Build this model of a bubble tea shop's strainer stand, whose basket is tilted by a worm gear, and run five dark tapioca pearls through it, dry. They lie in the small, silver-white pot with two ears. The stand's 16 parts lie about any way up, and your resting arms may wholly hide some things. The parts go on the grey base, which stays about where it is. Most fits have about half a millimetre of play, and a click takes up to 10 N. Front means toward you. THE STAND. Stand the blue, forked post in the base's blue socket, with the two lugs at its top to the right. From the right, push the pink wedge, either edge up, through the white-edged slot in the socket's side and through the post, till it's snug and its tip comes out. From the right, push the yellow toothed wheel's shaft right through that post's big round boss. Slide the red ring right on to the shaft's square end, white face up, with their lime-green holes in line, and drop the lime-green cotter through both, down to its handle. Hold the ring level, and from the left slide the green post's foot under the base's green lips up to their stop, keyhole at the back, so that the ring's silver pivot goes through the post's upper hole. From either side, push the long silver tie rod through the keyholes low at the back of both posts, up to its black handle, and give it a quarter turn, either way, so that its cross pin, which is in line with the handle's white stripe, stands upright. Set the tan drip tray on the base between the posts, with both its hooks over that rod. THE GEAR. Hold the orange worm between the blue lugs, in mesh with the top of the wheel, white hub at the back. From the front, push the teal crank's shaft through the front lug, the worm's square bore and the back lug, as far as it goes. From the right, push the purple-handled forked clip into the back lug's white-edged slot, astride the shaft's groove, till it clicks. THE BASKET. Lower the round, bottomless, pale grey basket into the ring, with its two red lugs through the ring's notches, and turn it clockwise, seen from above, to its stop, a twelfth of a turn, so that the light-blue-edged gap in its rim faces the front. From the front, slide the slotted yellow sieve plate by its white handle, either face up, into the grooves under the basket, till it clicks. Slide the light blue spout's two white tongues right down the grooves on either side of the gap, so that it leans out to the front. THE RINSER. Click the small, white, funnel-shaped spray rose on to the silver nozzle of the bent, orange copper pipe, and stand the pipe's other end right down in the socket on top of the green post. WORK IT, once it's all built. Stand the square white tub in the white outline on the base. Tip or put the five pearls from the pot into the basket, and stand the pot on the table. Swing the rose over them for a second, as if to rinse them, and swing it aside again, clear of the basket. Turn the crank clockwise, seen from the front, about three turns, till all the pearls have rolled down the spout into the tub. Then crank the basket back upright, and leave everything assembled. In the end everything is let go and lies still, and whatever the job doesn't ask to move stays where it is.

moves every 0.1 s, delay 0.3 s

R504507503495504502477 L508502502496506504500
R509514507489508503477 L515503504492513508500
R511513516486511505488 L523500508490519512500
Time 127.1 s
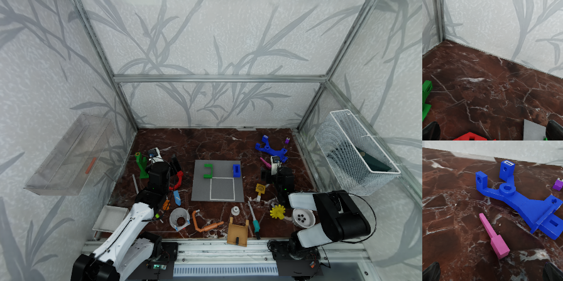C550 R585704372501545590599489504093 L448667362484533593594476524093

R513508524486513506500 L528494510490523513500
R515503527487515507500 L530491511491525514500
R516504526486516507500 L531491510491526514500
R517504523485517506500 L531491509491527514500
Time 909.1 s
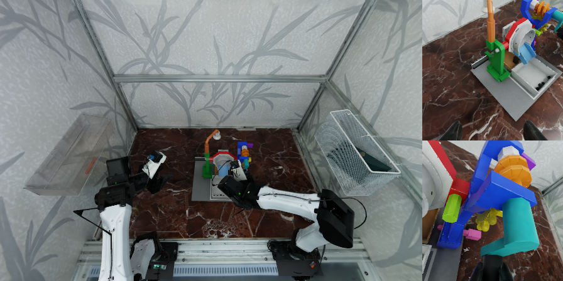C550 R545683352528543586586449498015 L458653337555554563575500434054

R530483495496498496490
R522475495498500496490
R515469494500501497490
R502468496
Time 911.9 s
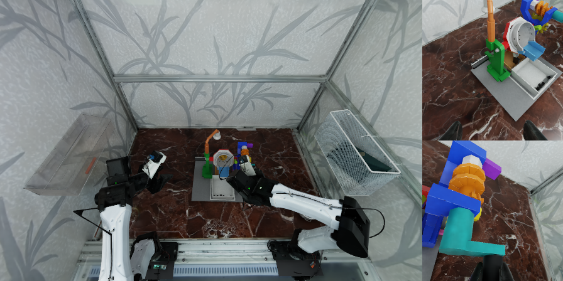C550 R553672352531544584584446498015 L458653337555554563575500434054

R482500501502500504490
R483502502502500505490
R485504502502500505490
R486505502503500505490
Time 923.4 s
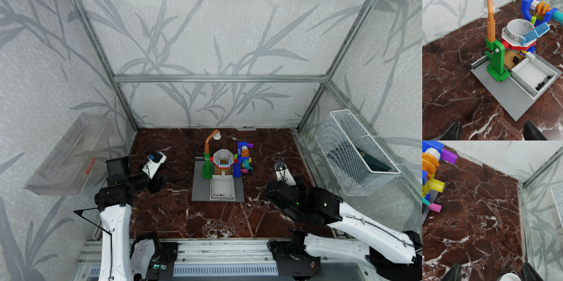C550 R576652329520553582588454508055 L458653337555554563575500434054

R491522488473483492500
R489521487473482494500
R487521487474481495500
R485520487474480497500
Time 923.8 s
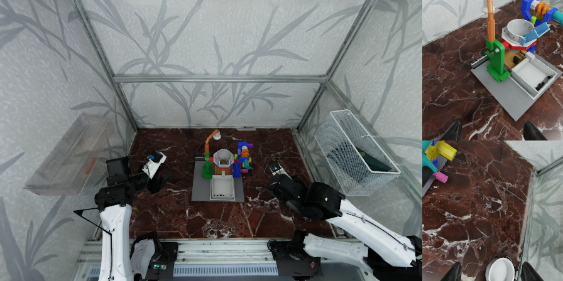C550 R576657327519568571581449528055 L458653337555554563575500434054

R483519488474479498500
R481518488474478500500
R480517488475478502500
R484512488481483503500
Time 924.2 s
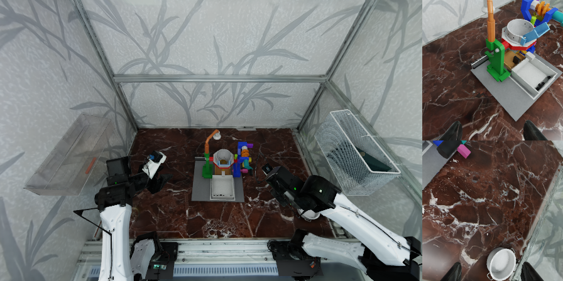C550 R575662326515580558574452548055 L458653337555554563575500434054

R484509488483484505500
R485507488484484505500
R485507490484485505500
R488505491487488504500
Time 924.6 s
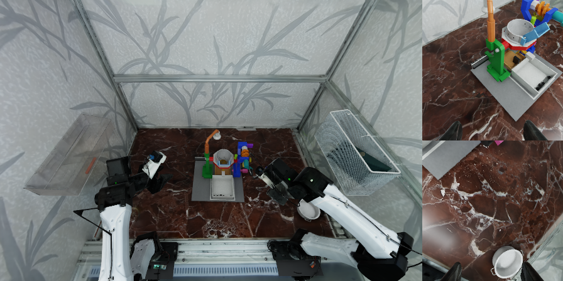C550 R571668325510591541563463568055 L458653337555554563575500434054

R487504490487489505500
R487503490487488507500
R486503491486488507500
R487504491487488507500
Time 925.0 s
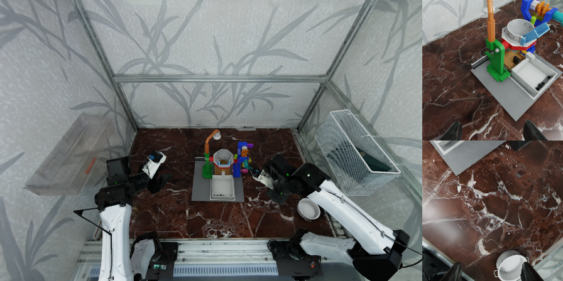C550 R568670324503595531556473578055 L458653337555554563575500434054

R488502491490491506500
R491500490492493505500
R493499491494495504500
R494499492495497503500
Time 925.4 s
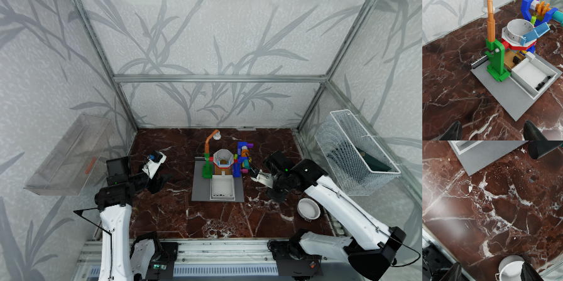C550 R567671324498597523550481584055 L458653337555554563575500434054

R495499493495498503500
R495499493495498503500
R496499494496499502500
R497500495497499501500
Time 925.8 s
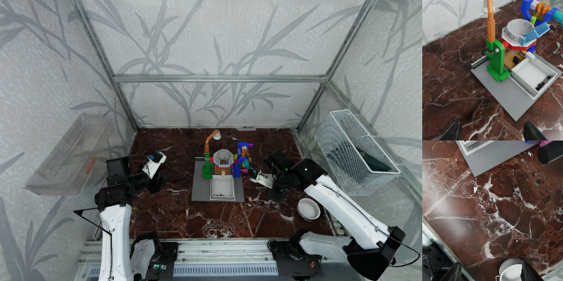C550 R566671323495598520547484587055 L458653337555554563575500434054

R499500497
hold
hold
hold
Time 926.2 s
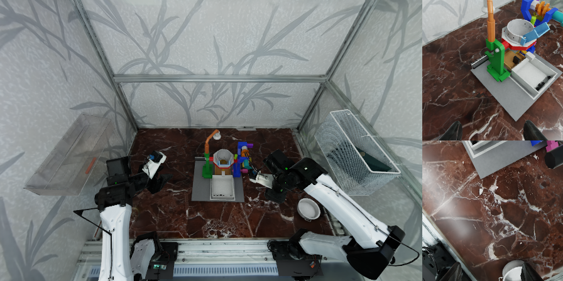C550 R564671323492598518546488588055 L458653337555554563575500434054

hold
R495502501496495504500
R489503501492489508500
R485503502489485513500
R482502502489482516500
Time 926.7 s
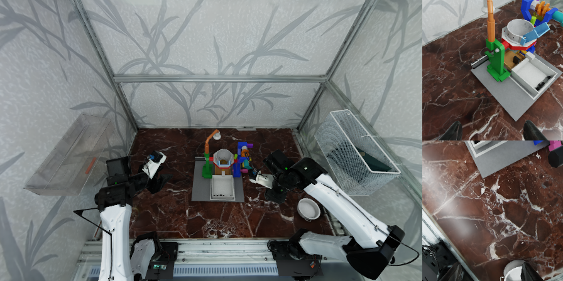C550 R564671322492598516545489588055 L458653337555554563575500434054

R480499503490480519500
R479496503492480521500
R479494504494480523500
R479492504495481525500
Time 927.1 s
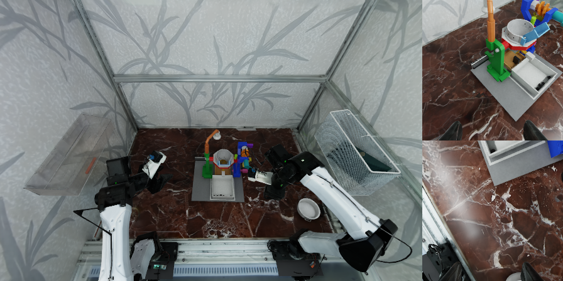C550 R561672324480598504536503593055 L458653337555554563575500434054

R480489507498482526500
R481487509499483527500
R483485511502484528500
R485484513504486528500
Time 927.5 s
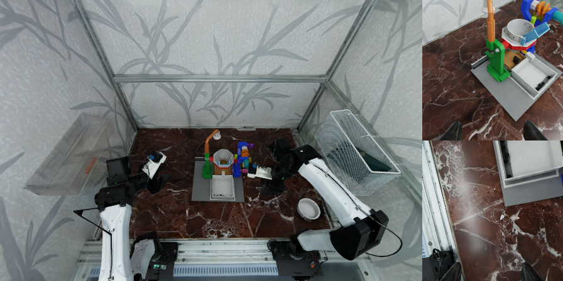C550 R557672327461592493520516597055 L458653337555554563575500434054

R487483516506488529500
R488481519508489529500
R491481523511491529500
R493482526512492529500
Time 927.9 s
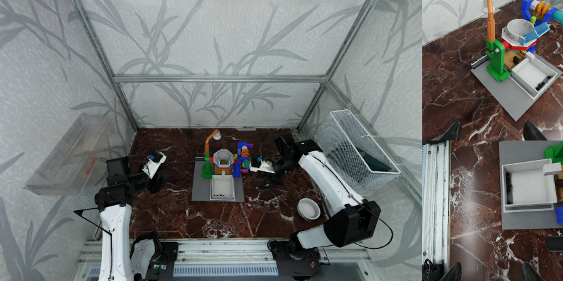C550 R554669333441580489504517599055 L458653337555554563575500434054

R497483528514494528500
R499484531515496527500
R503487533516498526500
R506490535516500525500
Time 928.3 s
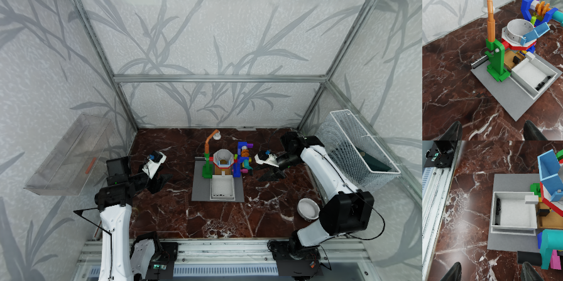C550 R553666341424564491494508600055 L458653337555554563575500434054

R509497536515501523500
R510502536513502521500
R510511534511503518500
R510517532509503515500
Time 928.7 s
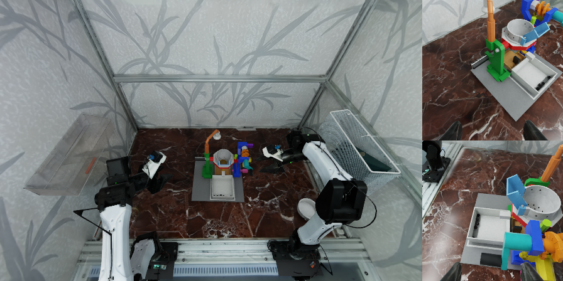C550 R555664351413549497493495600055 L458653337555554563575500434054

R507512522506502511500
R505519518502502509500
R504524516501502507500
R504524515500502506500
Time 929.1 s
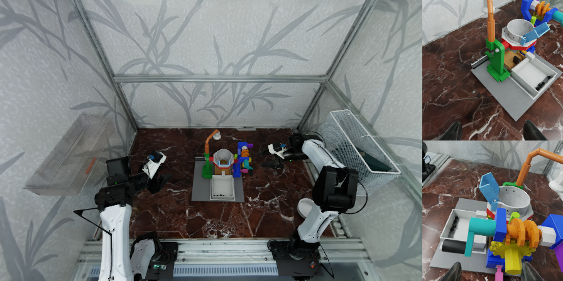C550 R560670363406533504499483599055 L458653337555554563575500434054

R503533512497501505500
R502538509494501504500
R501544508493501503500
R500532504494501502500
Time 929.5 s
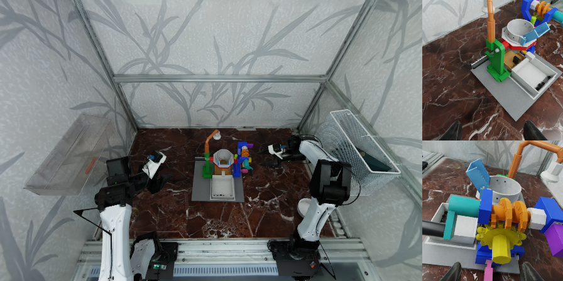C550 R561676368405530506500481598055 L458653337555554563575500434054

R500534501493501503500
R500537500491501503500
R499546499489501503500
R499539497489501503500
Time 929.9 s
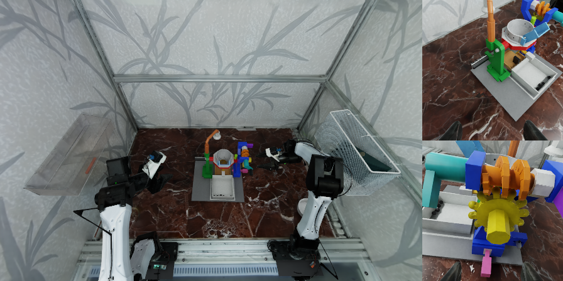C550 R562688372404529505501483599055 L458653337555554563575500434054

R499533496491501503500
R498526497492501503500
R498526496492501503500
R497525495491501503500
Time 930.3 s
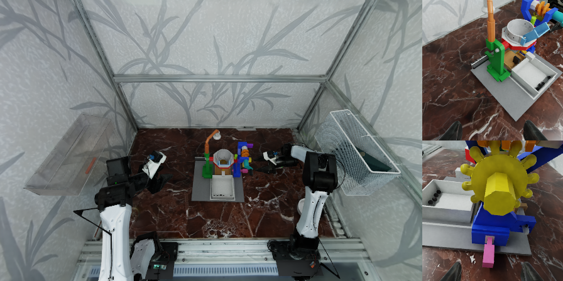C550 R562699373404529504501489599055 L458653337555554563575500434054

R497522495492502503500
R497518494492502503500
R498516494492502503500
R498514494492501504500
